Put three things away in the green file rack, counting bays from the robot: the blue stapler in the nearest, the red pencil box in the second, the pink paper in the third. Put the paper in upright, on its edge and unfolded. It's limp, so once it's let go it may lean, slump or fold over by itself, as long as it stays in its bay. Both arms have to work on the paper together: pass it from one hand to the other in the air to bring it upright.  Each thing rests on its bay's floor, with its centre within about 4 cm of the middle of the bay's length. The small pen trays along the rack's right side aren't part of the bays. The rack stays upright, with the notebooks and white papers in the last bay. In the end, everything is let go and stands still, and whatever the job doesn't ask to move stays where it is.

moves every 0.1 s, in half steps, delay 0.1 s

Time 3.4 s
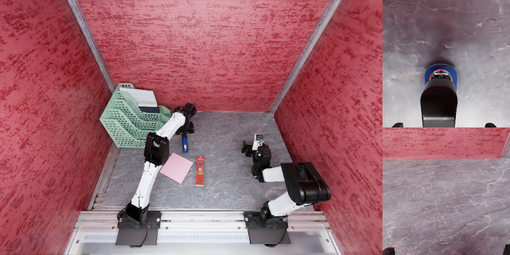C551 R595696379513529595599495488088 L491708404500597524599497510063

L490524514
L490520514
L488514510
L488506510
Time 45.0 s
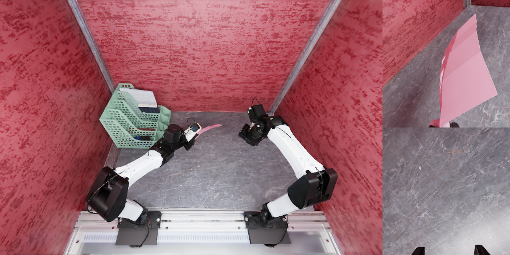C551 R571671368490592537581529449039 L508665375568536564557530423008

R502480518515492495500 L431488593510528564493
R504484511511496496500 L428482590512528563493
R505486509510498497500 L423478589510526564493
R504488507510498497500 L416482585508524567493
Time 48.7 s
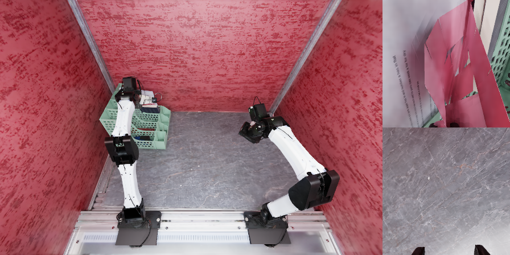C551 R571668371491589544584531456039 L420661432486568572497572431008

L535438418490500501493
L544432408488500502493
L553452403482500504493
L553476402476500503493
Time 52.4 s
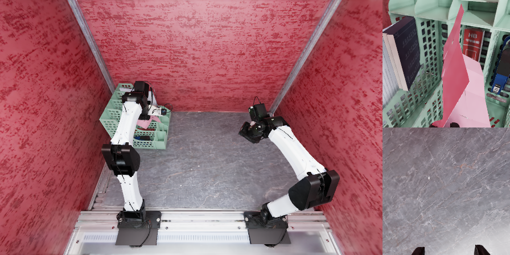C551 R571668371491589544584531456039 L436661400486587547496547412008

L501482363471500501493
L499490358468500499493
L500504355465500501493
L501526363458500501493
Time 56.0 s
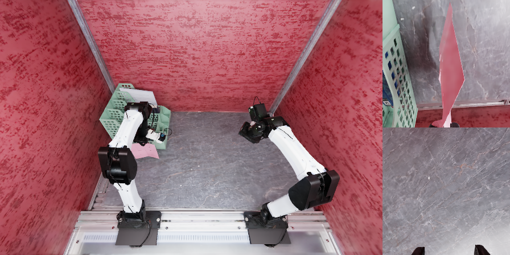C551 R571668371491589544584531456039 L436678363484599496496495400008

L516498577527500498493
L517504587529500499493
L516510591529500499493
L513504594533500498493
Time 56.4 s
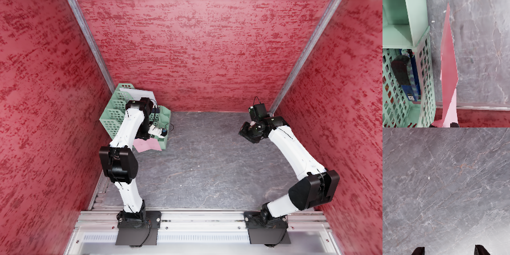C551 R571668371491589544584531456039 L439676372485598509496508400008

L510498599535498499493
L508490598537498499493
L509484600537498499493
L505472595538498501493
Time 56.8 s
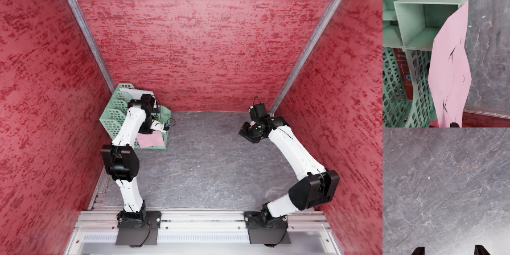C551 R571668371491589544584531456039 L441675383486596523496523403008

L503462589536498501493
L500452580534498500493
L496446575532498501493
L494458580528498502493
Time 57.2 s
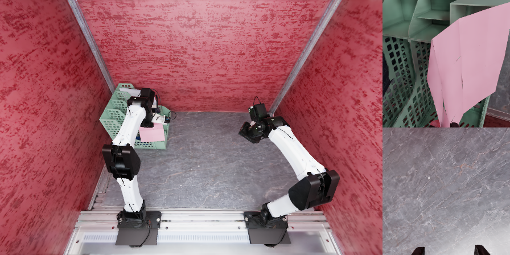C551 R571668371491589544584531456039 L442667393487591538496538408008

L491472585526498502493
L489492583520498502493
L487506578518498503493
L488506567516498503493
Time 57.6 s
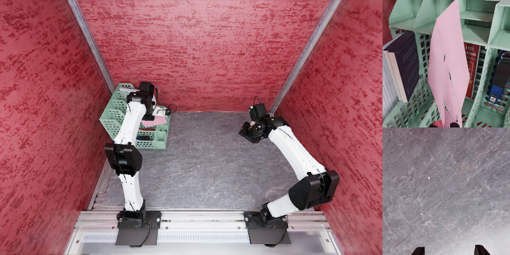C551 R571668371491589544584531456039 L443662403488587548496548412008

L486504561514498504493
L486500548514498504493
L485500538511498503493
L483504526508498504493
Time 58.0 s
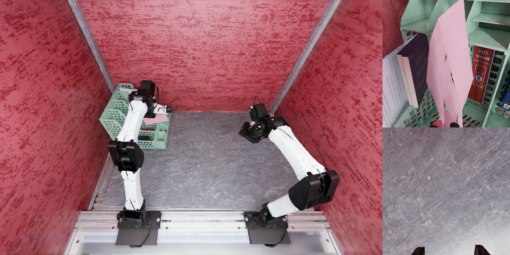C551 R571668371491589544584531456039 L443662408489585552496552414008

L484506524506498505493
L484506524506498505493
L484506524506498505493
L484506522
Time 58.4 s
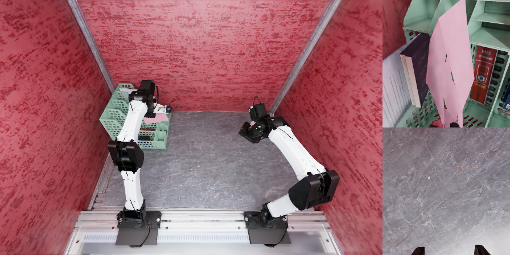C551 R571668371491589544584531456039 L443662409488584553496553415008

L488506514
L494502508
hold
hold
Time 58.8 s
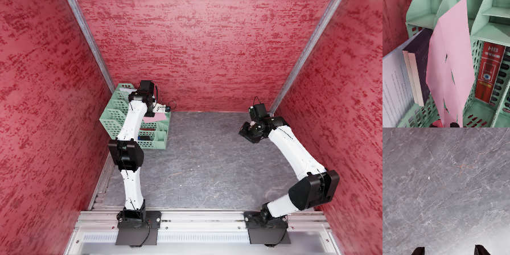C551 R571668371491589544584531456039 L441663412486583554496554416008

hold
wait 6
L502498512502502499493
L503496529505504503493
L503494549512506505493
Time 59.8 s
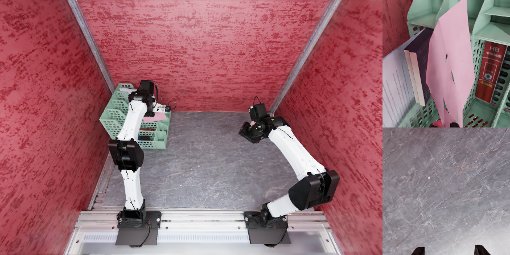C551 R571668371491589544584531456039 L441663412486583555496555416008

L505492563514508506493
L496492568519510507493
L490488574523510505493
L474490563520510504493
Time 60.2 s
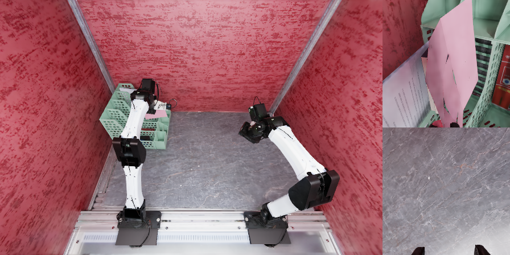C551 R571668371491589544584531456039 L441663420486579560491559420008

L458488559521508502493
L445490547517506501493
L441492538513506500493
L444504528508506499493
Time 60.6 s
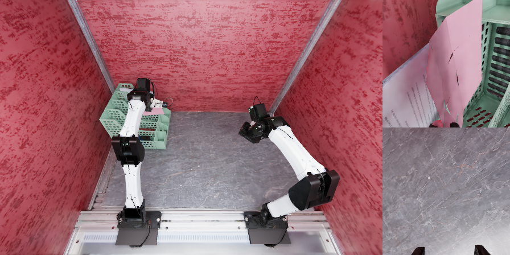C551 R571668371491589544584531456039 L434663427486574565489564424008

L445512524504506499493
L451510518504506499493
L455510516504506499493
L467506515504506499493
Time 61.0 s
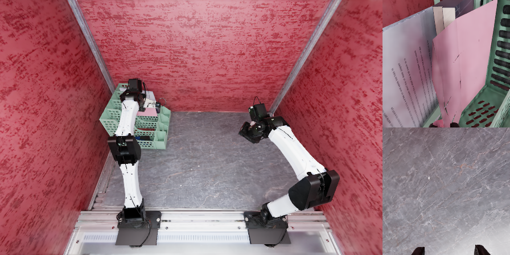C551 R571668371491589544584531456039 L424665429486574566488565425008

L475508514503506497493
L487508512501506497493
L496504514503506497493
L502498512503506497493
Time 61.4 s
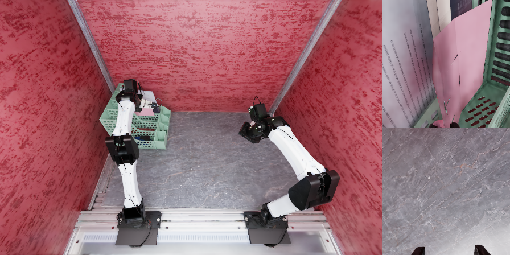C551 R571668371491589544584531456039 L419667429486574565488564424008

L503492510505504496493
L503492510506504498493
L501494508
L501496508
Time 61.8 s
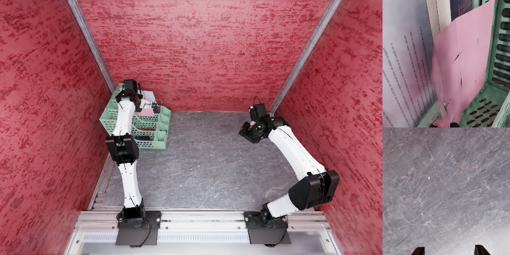C551 R571668371491589544584531456039 L419667430487574566487565425008

L499498504
hold
hold
hold
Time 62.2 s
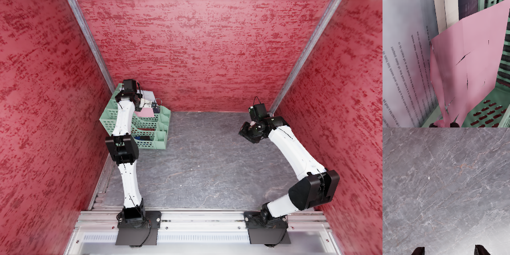C551 R571668371491589544584531456039 L419666431488573568486566426008

hold
hold
L501504497
hold
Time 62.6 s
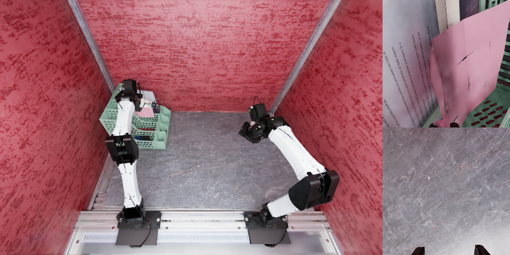C551 R571668371491589544584531456039 L419666431488573568486566426008

hold
hold
L495520497494500500493
L491540499488500502493
L487562498484500503493
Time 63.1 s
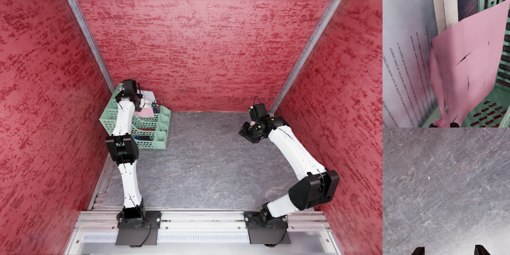C551 R571668371491589544584531456039 L419667431488573567486566426008

L484580497478498503493
L486582496478498503493
L487580493478498505493
L489566493481498506493
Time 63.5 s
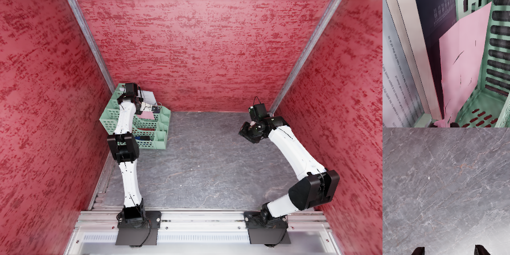C551 R571668371491589544584531456039 L418677431488578561486560421008

L491552492483498505493
L493542492485498505493
L494534494489500504493
L496518493493500504493
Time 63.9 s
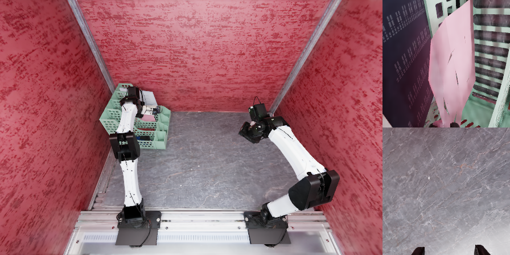C551 R571668371491589544584531456039 L417687431488583555485553416008

L496506495495498504493
L496506495
L496506495
L497504497
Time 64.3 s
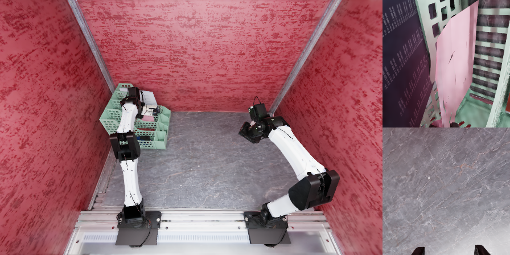C551 R571668371491589544584531456039 L417687431487583554485552416008

L497504497
L499504496
L501502496
hold
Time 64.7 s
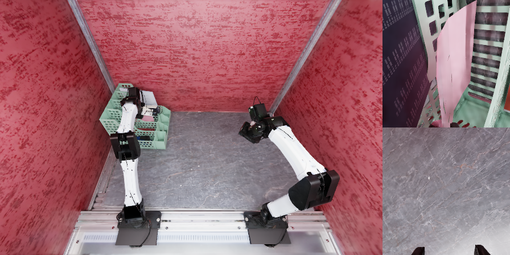C551 R571668371491589544584531456039 L417687430486584553485551415008

hold
hold
hold
hold
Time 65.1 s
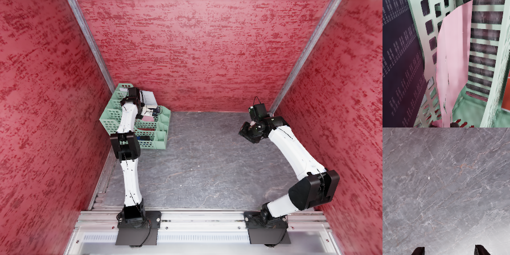C551 R571668371491589544584531456039 L416687430485584552485550415008

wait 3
L501500502502500499515
L501500502502500499515
L501500502502500499512
hold
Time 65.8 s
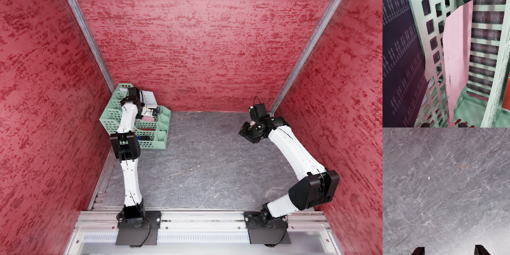C551 R571668371491589544584531456039 L416687430485584552485551415022

hold
hold
L506478494
L512456490503502497500
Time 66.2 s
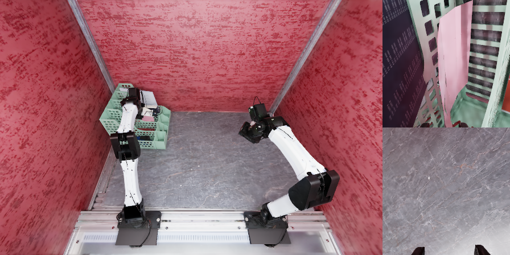C551 R571668371491589544584531456039 L416688430485584552485551415022

L539446484505504490500
L567440479507506483500
L596416465509498481500
L617390459512488477500
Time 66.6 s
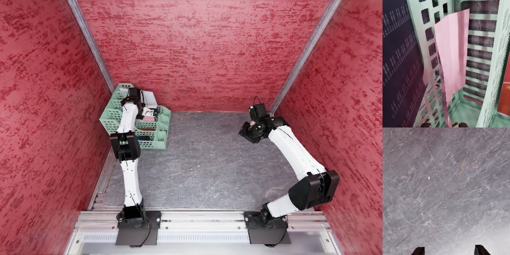C551 R571668371491589544584531456039 L420687428488585552488550414022

L621378445511486482500
L612384429506486486500
L578414427501490491500
L550440434499494496500
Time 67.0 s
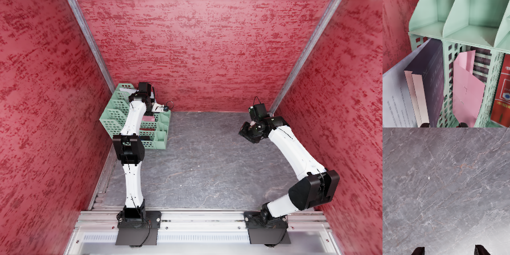C551 R571668371491589544584531456039 L440671422494582556494556417022

L520470452
L506482471
L496484482
L498480486
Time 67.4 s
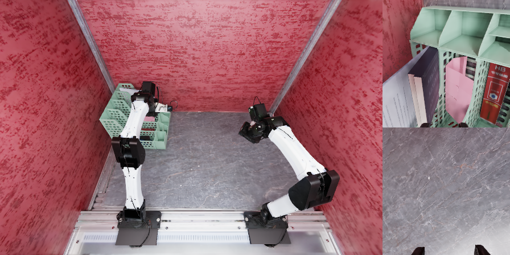C551 R571668371491589544584531456039 L445668417495583555497555417022

L498480486
L498480488
L498480488
L499480492
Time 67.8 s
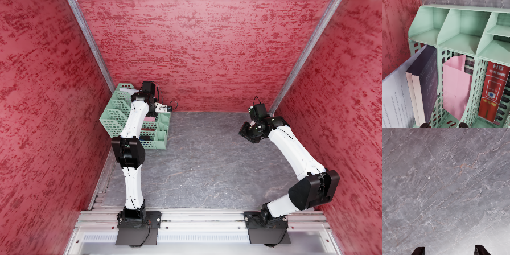C551 R571668371491589544584531456039 L444668416494584555497554416022

L501486496
L501496497
hold
L503504501
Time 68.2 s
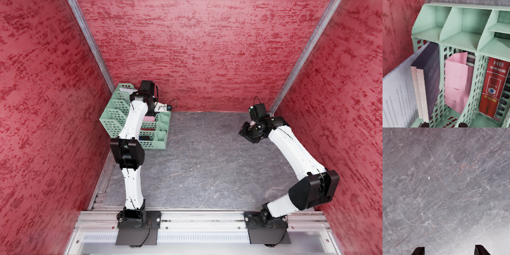C551 R571668371491589544584531456039 L444665415493583556497556417022

L503504501
hold
L503502501
hold
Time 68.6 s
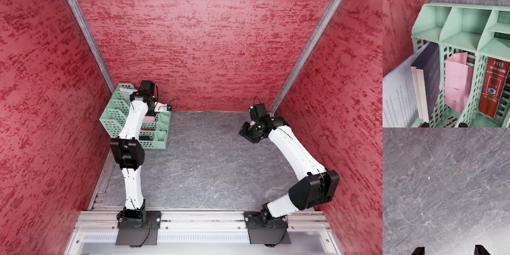C551 R571668371491589544584531456039 L444665415493583556497556417022

hold
hold
hold
hold
